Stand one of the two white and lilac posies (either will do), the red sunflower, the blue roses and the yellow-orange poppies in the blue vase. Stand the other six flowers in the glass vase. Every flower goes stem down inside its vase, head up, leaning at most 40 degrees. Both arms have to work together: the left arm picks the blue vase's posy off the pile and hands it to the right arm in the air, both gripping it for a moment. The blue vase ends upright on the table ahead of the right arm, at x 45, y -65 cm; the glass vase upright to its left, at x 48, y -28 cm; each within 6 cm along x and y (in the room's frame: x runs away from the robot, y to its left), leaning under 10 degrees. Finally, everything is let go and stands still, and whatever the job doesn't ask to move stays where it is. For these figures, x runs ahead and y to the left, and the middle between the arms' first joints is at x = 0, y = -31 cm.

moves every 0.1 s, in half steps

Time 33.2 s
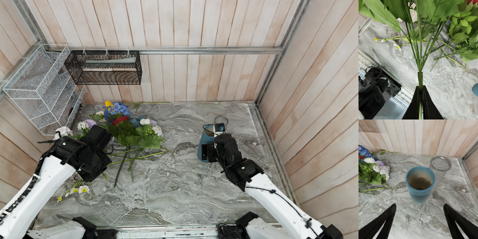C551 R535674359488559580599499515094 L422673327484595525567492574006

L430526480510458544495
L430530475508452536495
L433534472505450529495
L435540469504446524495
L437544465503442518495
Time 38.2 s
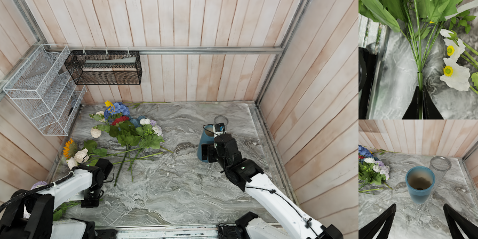C551 R535674359488559580599499515094 L398721311457590490481501598009

R495534549 L501500503501500498525
R494532548 L501500503501500498518
R490526553
R486514557510498504500
R488512561511500505500 L505470503
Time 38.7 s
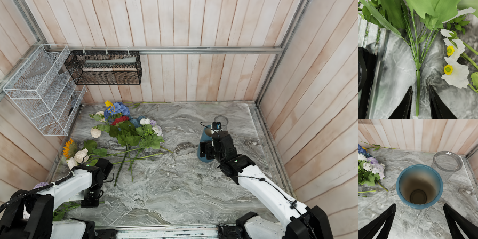C551 R534682366490562578599498515094 L398721311457590491481501598030

R488516556508500505500 L511440505
R490510550508500505500 L516416505
R492500540508498505500 L513436494
R492492528510498504495 L513440480490502501500
R494486520510498504495 L513436475486502500500
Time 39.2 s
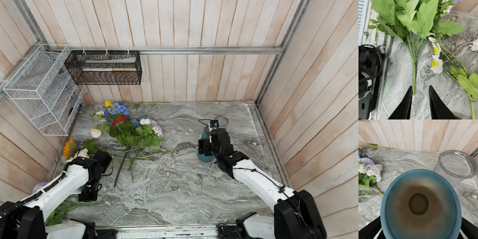C551 R533686372489561578599499515091 L400707314457590494482498598030

R495486516508500503491 L517420485488504500500
R496490514505500503491 L519412493492506497500
R497492512505500503491 L521414489492510497500
R498492511503500502491 L520432491489520495500
R497492508503500502491 L519448496487528494500
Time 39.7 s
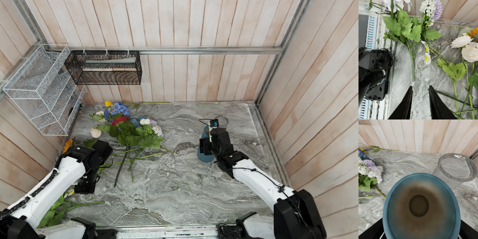C551 R533686373488560579599499515080 L404691317457590498488497599030

R497492508503500502495 L518470502485540493500
R497492508503500502495 L521482511486548492500
R499480506503500502495 L523488519487554490500
R499468506502502501506 L525488525490556489500
R500454504 L529486530492558486500
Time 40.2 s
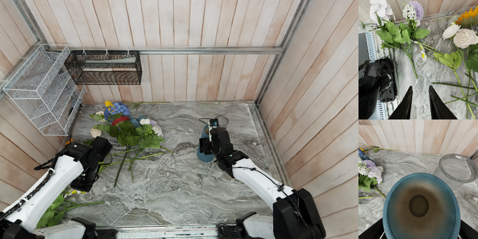C551 R533686374488560579599499516080 L405686318458591502513504599030

R500442504 L530488535495560485500
R500444504506502501500 L532488539496560483500
R499446506510502504500 L533488542496560483500
R496448510513502506500 L533488545496560483500
R496448510515502507500 L532486543499560483500
